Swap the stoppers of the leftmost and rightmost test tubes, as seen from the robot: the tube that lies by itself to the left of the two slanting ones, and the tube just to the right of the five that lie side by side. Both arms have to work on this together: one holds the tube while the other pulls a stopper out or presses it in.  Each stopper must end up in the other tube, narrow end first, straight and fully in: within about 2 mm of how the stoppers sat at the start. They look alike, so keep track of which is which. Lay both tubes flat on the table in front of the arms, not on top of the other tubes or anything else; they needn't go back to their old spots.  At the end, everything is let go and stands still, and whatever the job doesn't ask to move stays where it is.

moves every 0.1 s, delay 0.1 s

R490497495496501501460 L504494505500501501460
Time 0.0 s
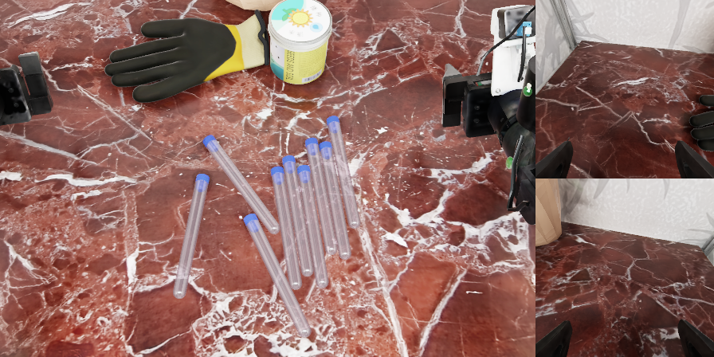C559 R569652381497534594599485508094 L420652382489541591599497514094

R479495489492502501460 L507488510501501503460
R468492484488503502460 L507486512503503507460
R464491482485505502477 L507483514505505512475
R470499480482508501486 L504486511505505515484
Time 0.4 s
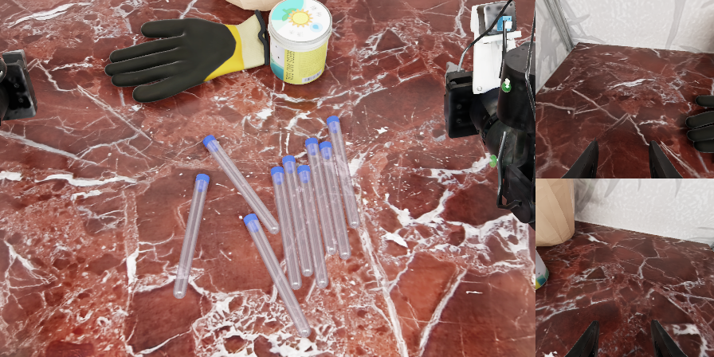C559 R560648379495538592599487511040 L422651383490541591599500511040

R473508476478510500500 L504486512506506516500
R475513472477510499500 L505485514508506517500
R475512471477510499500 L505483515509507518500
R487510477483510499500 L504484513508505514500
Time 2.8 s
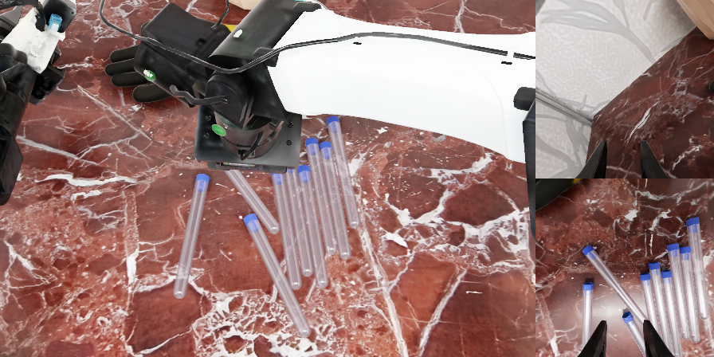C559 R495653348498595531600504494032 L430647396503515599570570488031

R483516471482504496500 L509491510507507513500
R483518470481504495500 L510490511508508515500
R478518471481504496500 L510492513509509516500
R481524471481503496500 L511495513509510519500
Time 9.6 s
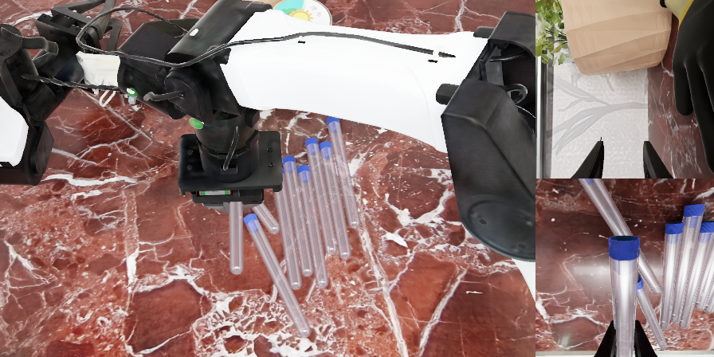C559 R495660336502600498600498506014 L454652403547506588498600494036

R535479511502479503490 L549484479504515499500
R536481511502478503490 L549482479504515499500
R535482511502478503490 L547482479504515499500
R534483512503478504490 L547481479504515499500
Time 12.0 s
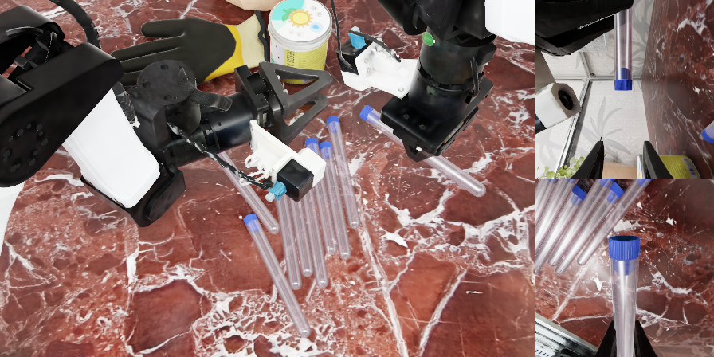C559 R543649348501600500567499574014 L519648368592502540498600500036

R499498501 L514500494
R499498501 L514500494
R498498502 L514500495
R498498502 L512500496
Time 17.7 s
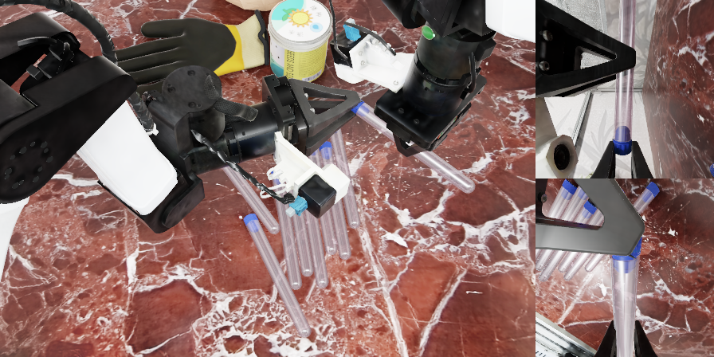C559 R540648349496600501566502575014 L526646362594502533498600500014

R509501497499500496490 L485503518498494500490
R509501497499500496490 L485503518498494500490
R509501497499501496490 L485503518498494500490
R509501497499501496490 L487503516498494500490
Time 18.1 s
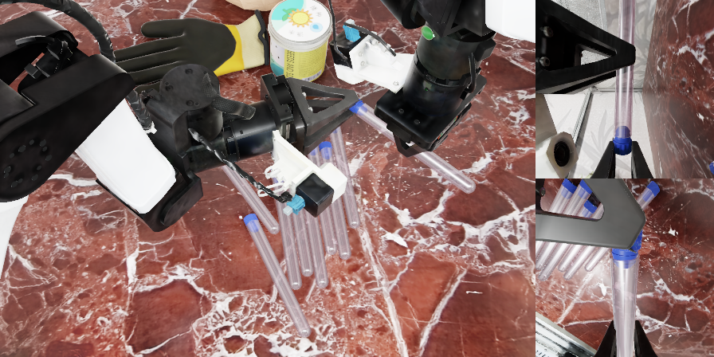C559 R542648348499600500566501575014 L524646364594502535498600500014

R494501503501500503490 L499502502
R483500506503499508490 L508502491
R481500506503499509490 L510502489499504500490
R482500506503499508490 L507502492500503500490
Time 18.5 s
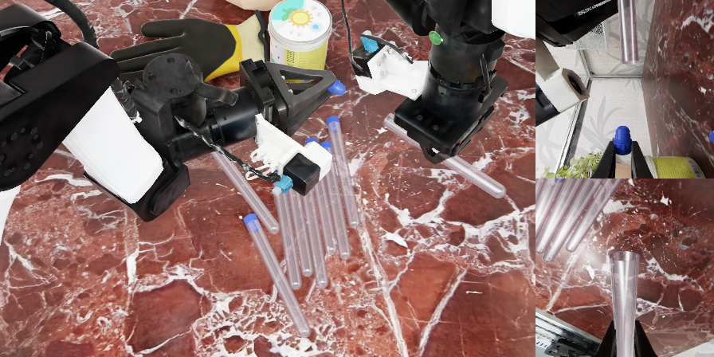C559 R548648347507600498568497574014 L520646369591503540498600499014

R485500505502499507490 L503502496
R489500503501499505490 L501502498
R494499502501500503490 L501502499
R497499501 L500503499
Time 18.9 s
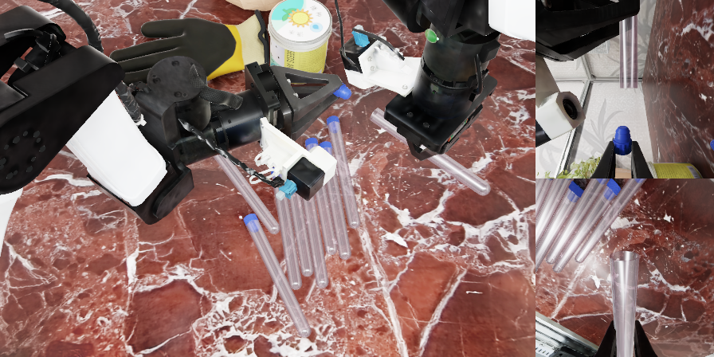C559 R544648348501600500567499574014 L522646368592502539498600499014

L500503499
L500503499
L500503499
L500503499
R510502494 L491503504498500501490
R520505489 L482502509
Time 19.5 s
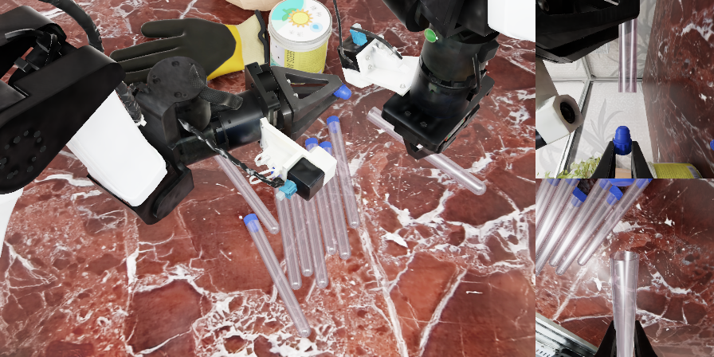C559 R543648348500600500567500574014 L522646367592502539498600499014

R529515492 L475502509492497503490
R532521500 L470501509487494504490
R528525508 L473498506486494504490
R520531512502498501490 L476492504485494503490
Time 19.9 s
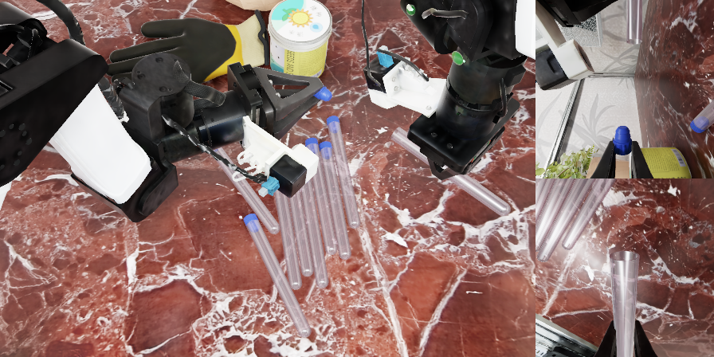C559 R552654344501600498569501573014 L516649369591508541495600492014

R515534516503497501490 L474495504483492504490
R511537517503497501490 L472500502482492505490
R508540514502497500490 L467502501479490506490
R506540512502497500490 L463504501476488507490
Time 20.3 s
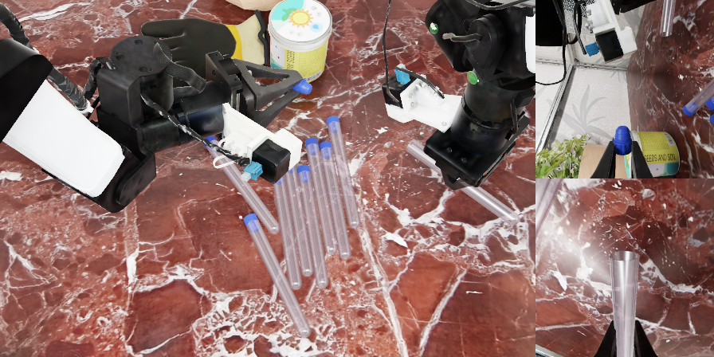C559 R557664347501600499569501573014 L509646369588516544493597478014

R503532510502498500490 L459506498473487508490
R503525509 L458508496472486508490
R502516507 L457513493470486509490
R502511505 L457517490469486509490
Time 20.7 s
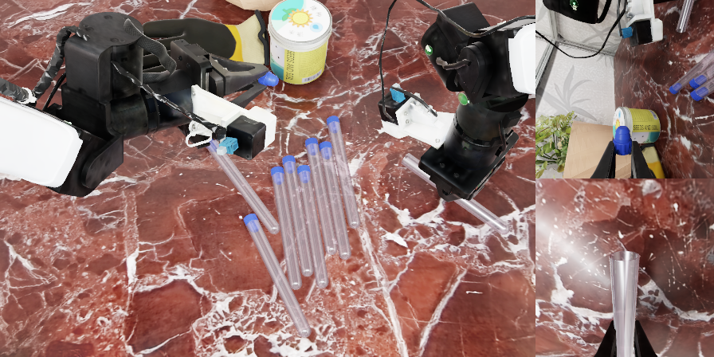C559 R557672348500600500568500574014 L499644369582530549491591459014

R504508502 L457519487468487509490
R504507500 L457517486469487509490
R505506499 L458514486470487509490
R505506498 L460509487471487508490
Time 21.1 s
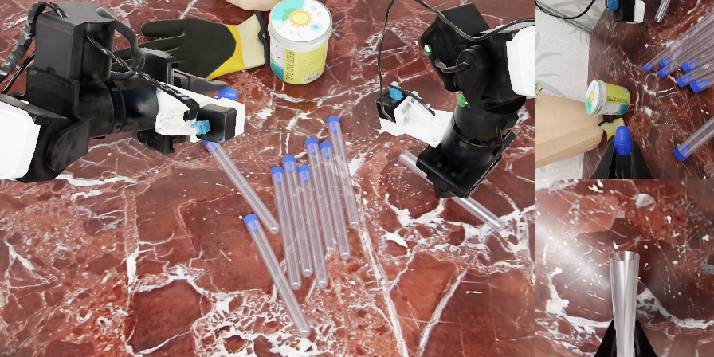C559 R557673350500600502568499574014 L488648366573550547491575434014

R505506498498499499514 L460508486472487508490
R504505498498499499513 L460509483472487508490
R503500499499499499511 L460511481472487508490
R501496499 L461511480472487508490
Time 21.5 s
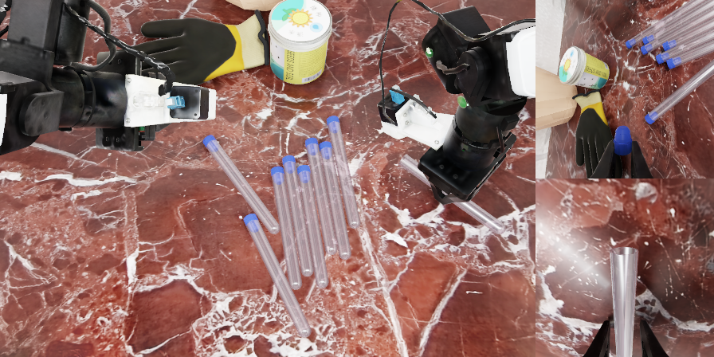C559 R558674349500600500567500574026 L477651364563566540496555417014

R501487500 L462511480472487508490
R501479500 L464512479472488508490
R495469505502503501500 L466518478471488508490
R488461512505506502500 L467524477470488508490
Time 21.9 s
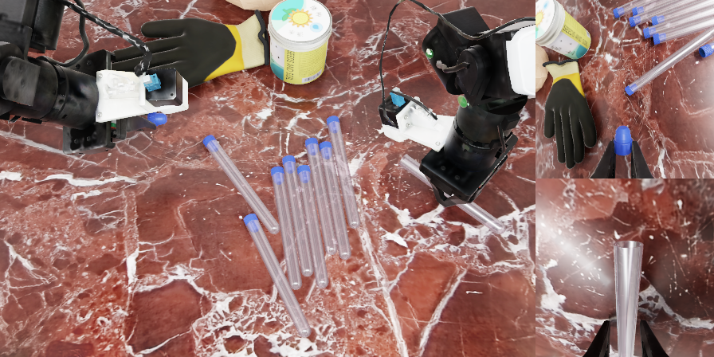C559 R558673349501600498567501574026 L467654361554579530503534406014

R477462519509513504500 L471528478471488508490
R469468522511518506500 L475527480473488507490
R463476522512522507500 L482524484479490506490
R462480526514525508500 L487521488484492505490
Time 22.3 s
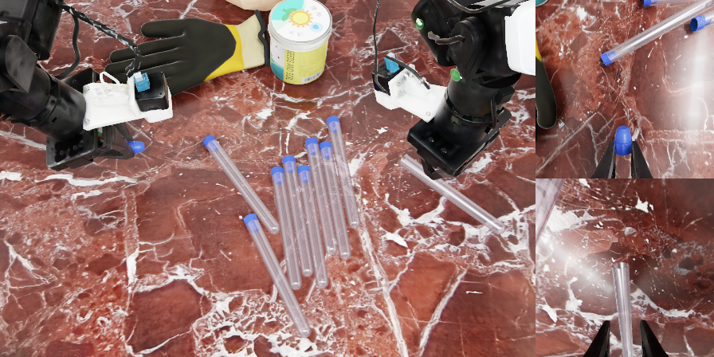C559 R552666354498600505574498568026 L460664357545588514512509401014

R460483532516527508500 L491511492490495503490
R459486536517529509500 L493503495494497502490
R459491538517529508500 L494497497497498501490
R463495537516528508500 L494495498497498501490
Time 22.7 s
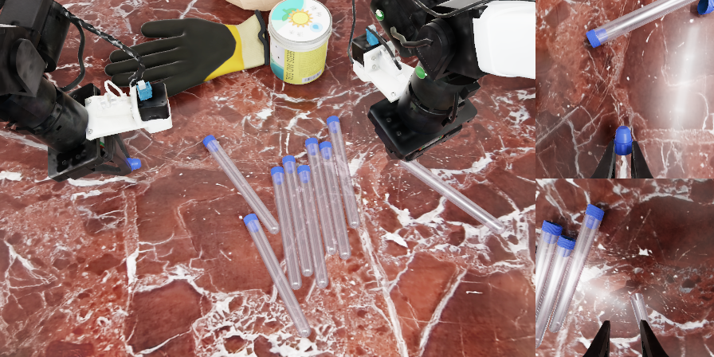C559 R542663358494599515585497553026 L459669355542590508516501401014

R471494532514523506500 L495496498497498501490
R476494529513520506500 L495496498497498501490
R479493527513517506500 L495497497
R480493525512515505500 L497498496
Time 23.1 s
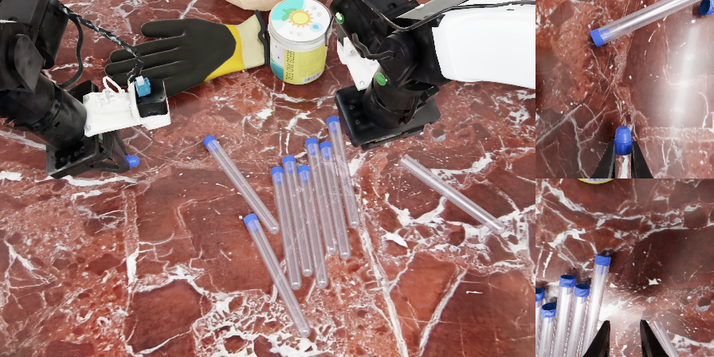C559 R533665365494596526595497532026 L458668355542591507517500402014

R481493523511513504500 L498499497
R483492522510511504500
R486493520510510504500
R488495518509509503500 L500498501
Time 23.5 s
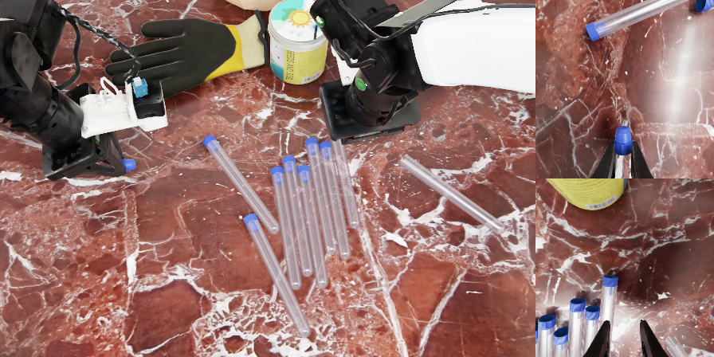C559 R529666368495595531597498523026 L457668354541591505518498402014

R488496516509509503500 L500498502
R488498515509508503500 L500498502
R489496514508507503500 L501499501
R492495513507506502500
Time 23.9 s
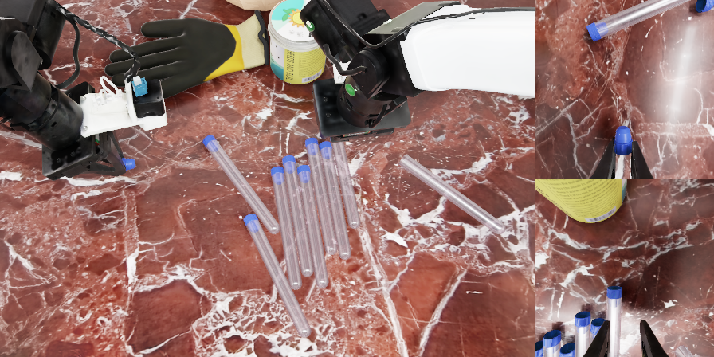C559 R527667370495594535599499517026 L457668354541591506518498402014

R495495510506504501500
R496494509505503501500
R495493508505502501500
R495493508505502501500
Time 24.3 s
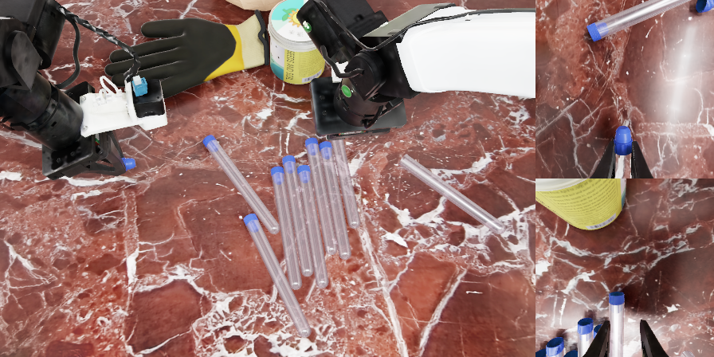C559 R526668371495593537599500514026 L457668355541591506518498402014

R496494507504502500500
R497495506503501500500
R498496505
R498497503
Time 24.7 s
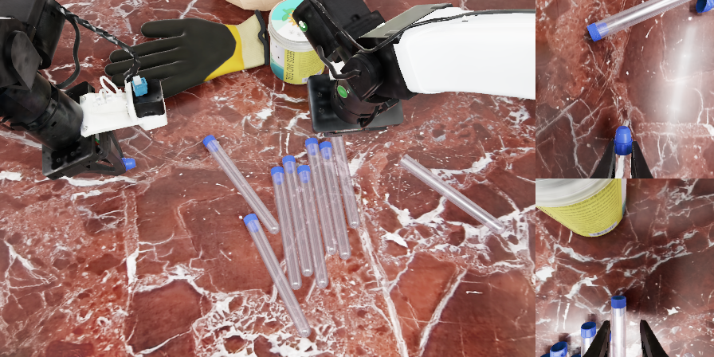C559 R526667372496591540599499512026 L457668355541591506518498402014

R499499501
hold
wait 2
R497505500 L499508501500499498490
R494509501 L499515504501498496490
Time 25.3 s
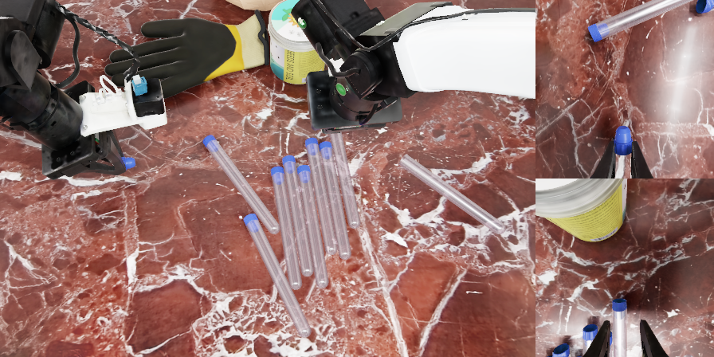C559 R525666373496591541599499512026 L457667355541591506518498402014

R494514501 L499518504501499496490
R496517501 L500518504500499496490
R500515501 L502516503499500496490
R502513501 L503513501499500497490
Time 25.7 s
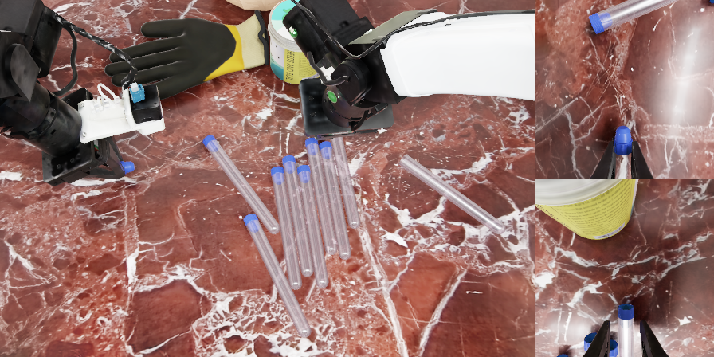C559 R523670373495591541599499513026 L456671355542590508520500402014

R507512499 L503511501499500497490
R512512497 L502509500498500497490
R517511497 L502509499498500497490
R520508498 L502508498497500497490
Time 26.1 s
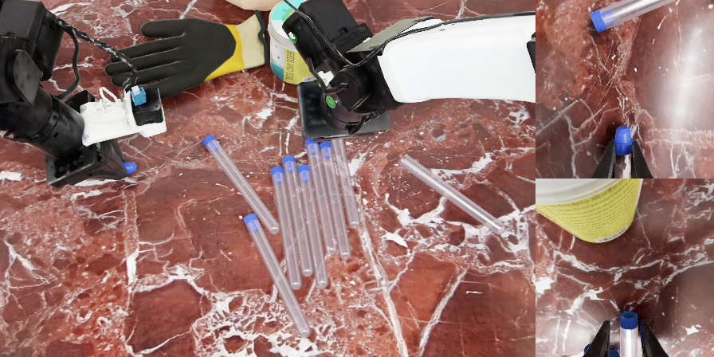C559 R523672374494591542599500513026 L456672356542590509520501402014

R519505496 L502507498497500497490
R515502493 L502507498497500497490
R510500488496498500500 L502507498497500497490
R509499485492498500500 L502505498
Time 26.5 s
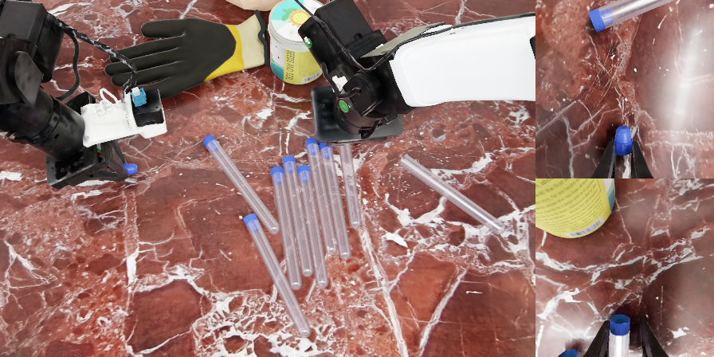C559 R527674374496591542599499511026 L457674356543590508520500402014

R508499479487498499500 L501503499499500499514
R509498474483498499500 L501501499500501500513
R509499469479499498500 L500501499500501500512
R509499466477499498500
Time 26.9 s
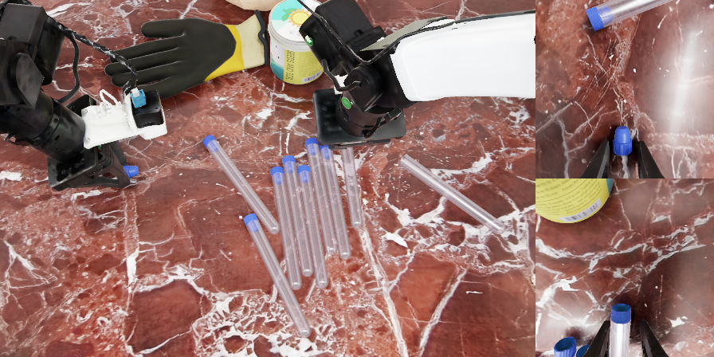C559 R528674371497594534599499512026 L457674356544589507520498402026

R508500466477499498500 L500499499
R509504465476500498500 L500497499
R510507465477500497500 L500489499
R510506468479501497500 L500481500
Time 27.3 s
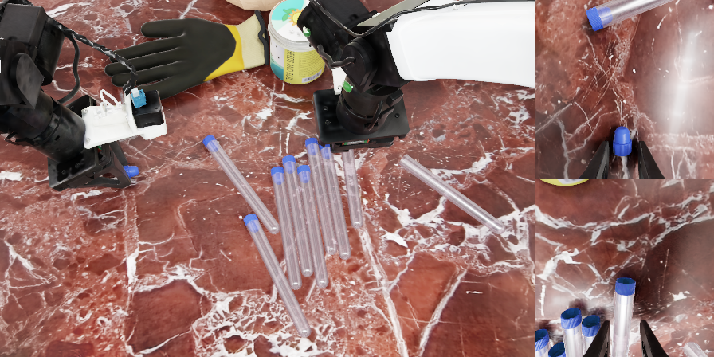C559 R528673365498598519599500513026 L457674356544589507520498402027

R508504472482501498500 L500481501
R507502476485501499500 L500481504
R507503481488501499500 L501484506503500500500
R507505485491501500500 L501486506
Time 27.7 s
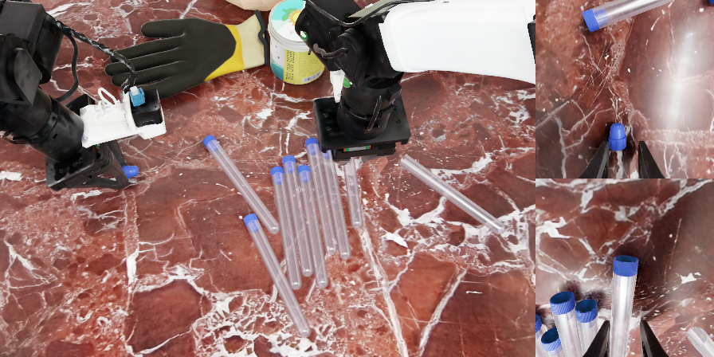C559 R529674361500600507599499514026 L457673354544590505520496402027

R506505488492501500500 L503473507506501499500
R505504489494501500500 L505460509508502499500
R505503490494501500500 L511454511515506497500
R505502490494501500500 L517457510520509495500
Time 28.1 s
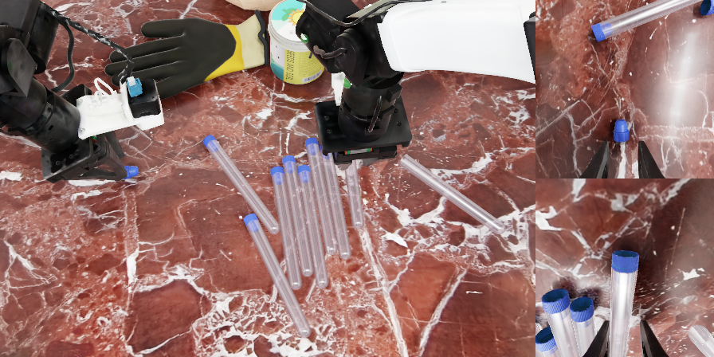C559 R529674360500600505599499513026 L457667356545589509520500402027

R505502490494501500495 L523465509523511495500
R505502490494501500495 L528472508524513494500
R505502492495501500475 L532477511525513494500
R503501494497501500478 L534478514527513494500
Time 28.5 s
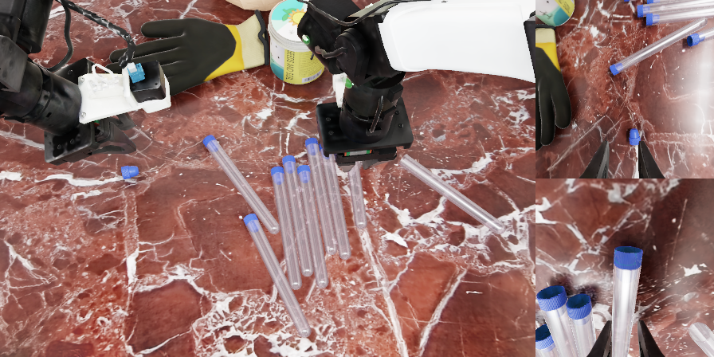C559 R530675359500600503599499513018 L463657358551583522511519402027

R502501496498500500486 L536479517529513494500
R502500496498500500486 L538478519530512493500
R502496496498500499486 L538478521531512492500
R502491496 L539478521532512492500
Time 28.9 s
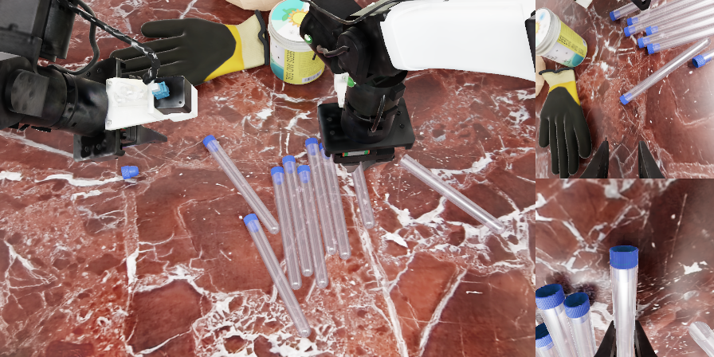C559 R530675358500600501599500513014 L473654360559574532501539408027

R502482496 L540477521533512492500
R500473499 L542479520533512492500
R500465502502494501490 L542482519532511492500
R500460503504489502490 L541484518532511492500
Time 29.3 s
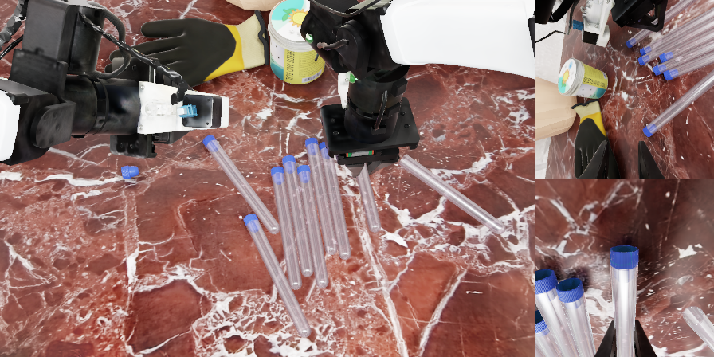C559 R531672356502600496599498513014 L484651363568560541493562422027

R503456500504482503490 L541483517533510491500
R506456498504476503490 L541481516534510491500
R510458495504472503490 L541480514534510490500
R513461493504470502490 L541478513534510490500
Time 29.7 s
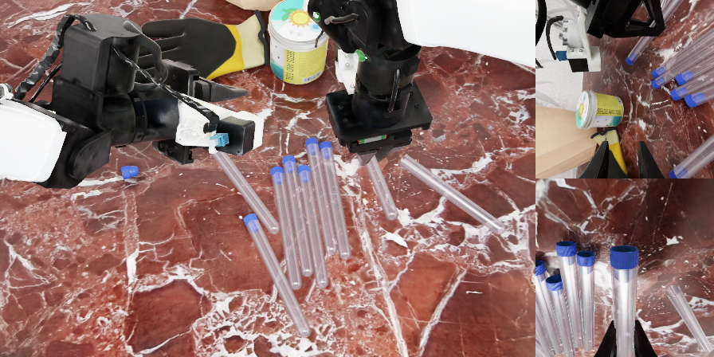C559 R533663355502600496596499527014 L496652366577545545489579439027

R516464490504469502490 L540478510534510490500
R519468487504468502490 L541477507535510489500
R521474485503469501490 L542473505536511488500
R521478485502470500490 L542470504536510488500
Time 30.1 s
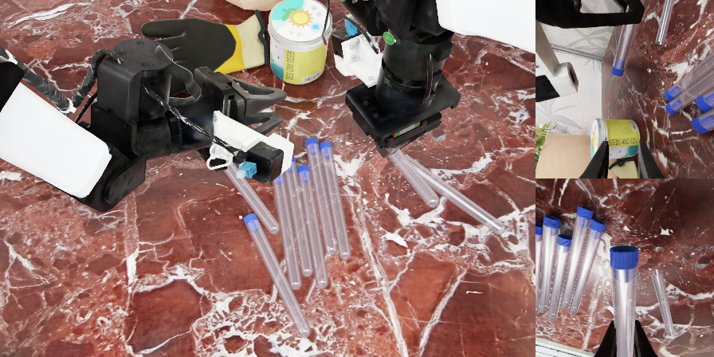C559 R538654352501600498586501552014 L507654367585530544488591461027

R514484490503478500490 L531468504529507489500
R510487493503482501490 L526470500525505490500
R507489496503486501490 L522474498522504491500
R506489498503488501490 L522480497519504492500
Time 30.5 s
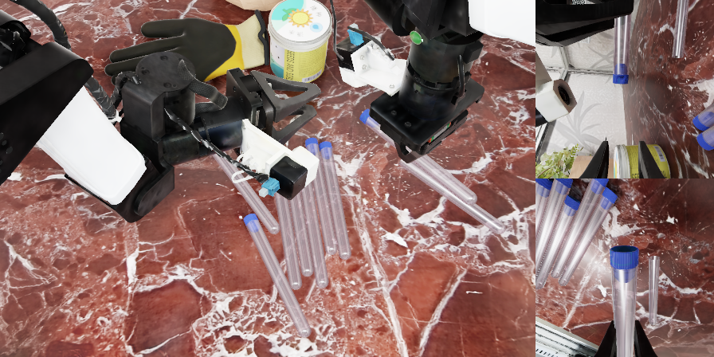C559 R542651348501600497574501568014 L516651367590515541492598483027

R505490499504491501490 L518485497515503494500
R503491499504493501490 L515485497512501495500
R502491500504495501490 L513485497509500496500
R501492501504497501490 L512487496507499496500
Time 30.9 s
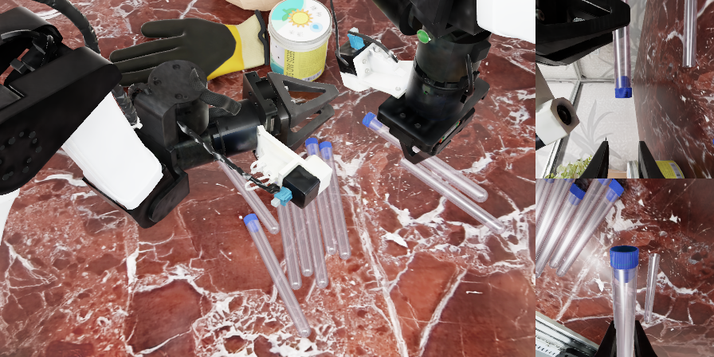C559 R543650348501600497568502573014 L521650365592508538494600493027

R501493501504498501490 L511490497505498497500
R501493501504498501490 L510491499505497497500
R501494502504498501490 L510492500504497497500
R500496502503499500490 L508492502504496497500
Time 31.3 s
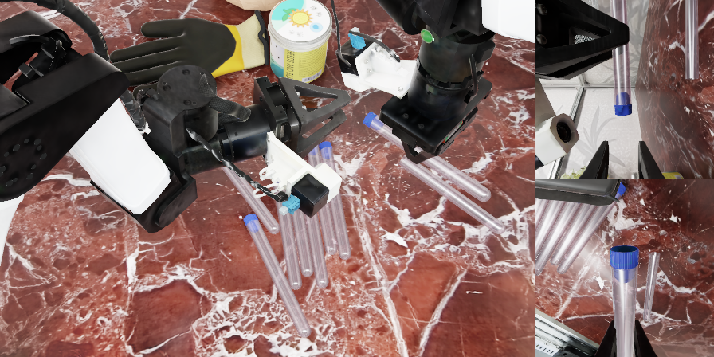C559 R543649347501600497567501574014 L524649363593507535495600495027

R500499502 L505492504504496497500
R500501502 L503493505504496497500
R500501502 L502493506503496497500
R499501502 L502493506503496497500
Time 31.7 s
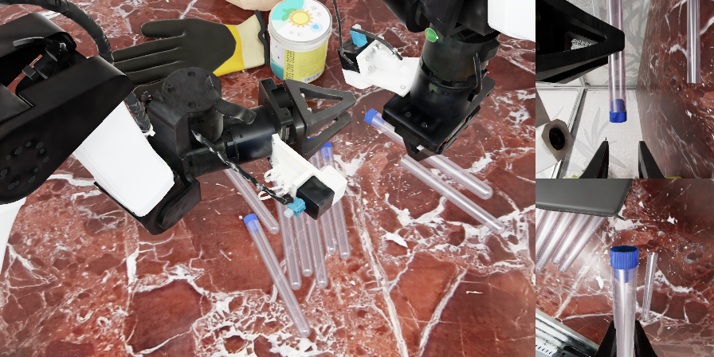C559 R543648347500600499567501574014 L525649362593506535495600496027

L503493505503496497500
L502494504503497497500
L502495502502498498500
L500497502
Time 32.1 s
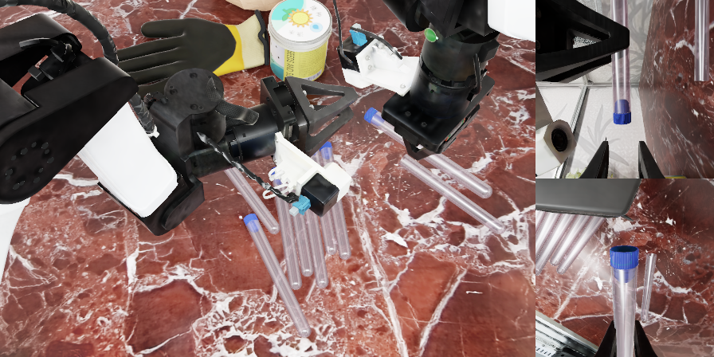C559 R543648348500600500567500574014 L526648363593504538497600498027

L500498501
hold
hold
hold
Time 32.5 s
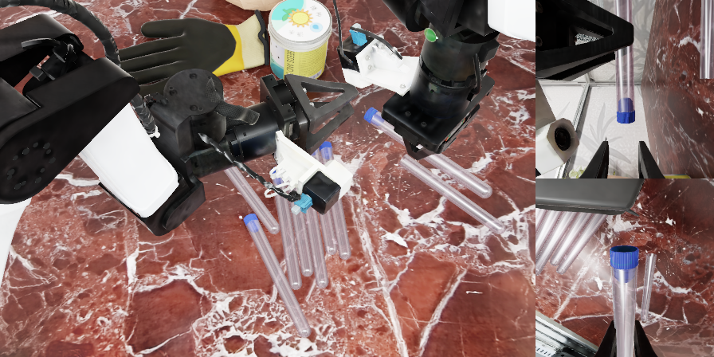C559 R543648348500600500567500574014 L526647364592503539497600499027

L504501496
L507501494
L509502493
L508502494
L505502496
L503502497
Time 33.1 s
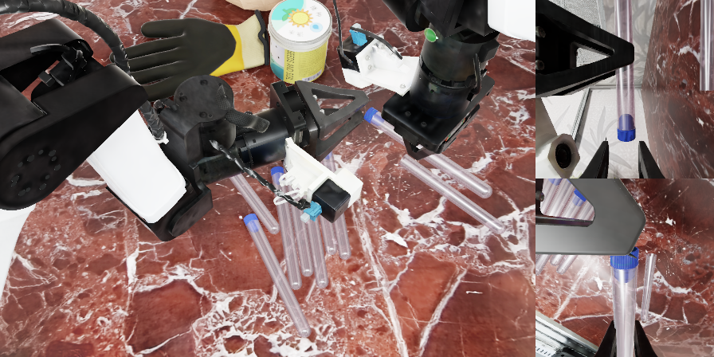C559 R543648348500600500567500574014 L529647361593503538498600499027

L503502497
L503502498
L503502498
L502502499
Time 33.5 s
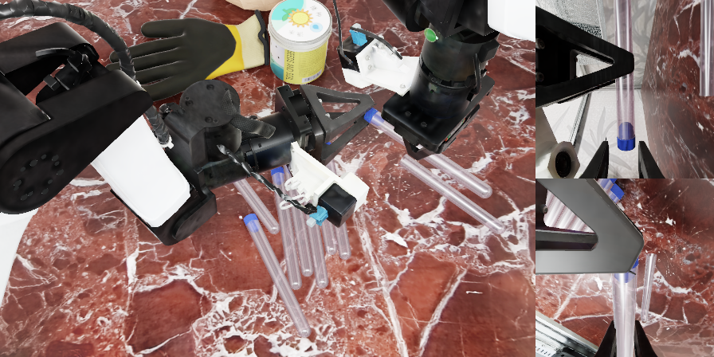C559 R543648348500600500567500574014 L530647360593503538497600499027

L501502499
hold
hold
hold
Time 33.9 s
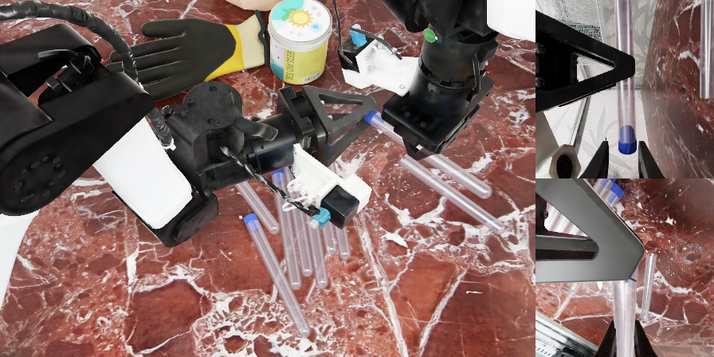C559 R543648348500600500567500574014 L530647360592503538497600499027

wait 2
L500501500500500500473
L500501500500500500473
L500498500501500499487
L500498499500500499487
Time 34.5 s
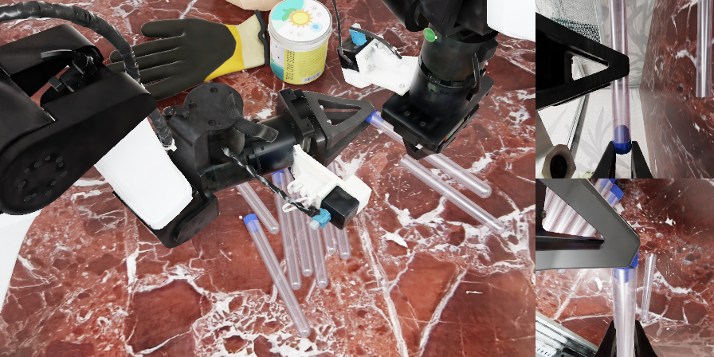C559 R543648348500600500567500574014 L530648360592504539497600499014

L500498499500500499487
L499498500
L498498501
L493498505
L489498509
L486498511
L485498512
R502500498 L485499513
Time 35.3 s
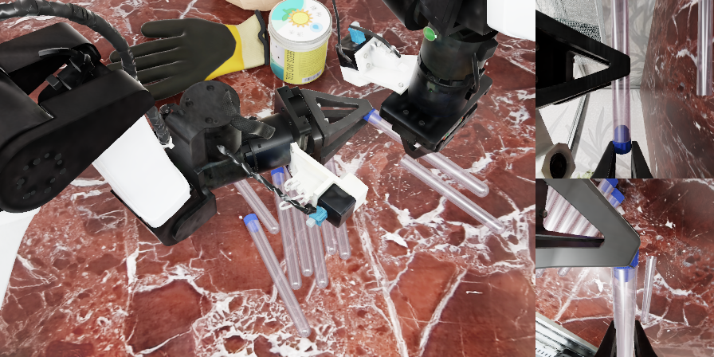C559 R542648348499600501567500574014 L529648360593503538497600499014

R504500497 L485500513
R505501496 L485500514
R506501496 L483500516
R507501496498500497490 L482500517500497501490
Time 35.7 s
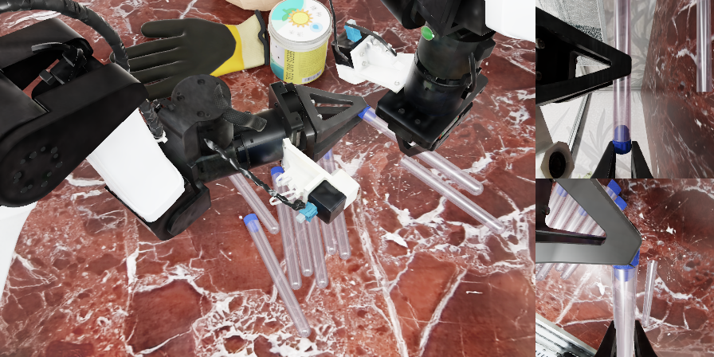C559 R541648349497600501566501575014 L528647361594502535498600499014

R507501496499500497490 L483501518500496501490
R508501496499500497490 L484501518500495501490
R509501496499500497490 L484501518500495501490
R509501496499500497490 L485501518500494501490
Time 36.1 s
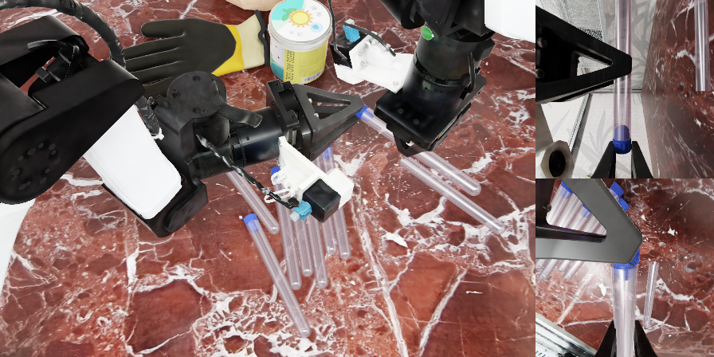C559 R541648349496600501566501575014 L527647361594502533498600499014

R508501496499500497490 L485501518500494501490
R508501496499501497490 L485501518500494501490
R508501497499501497490 L485501518500494501490
R507500497499501497490 L486500516500494500490
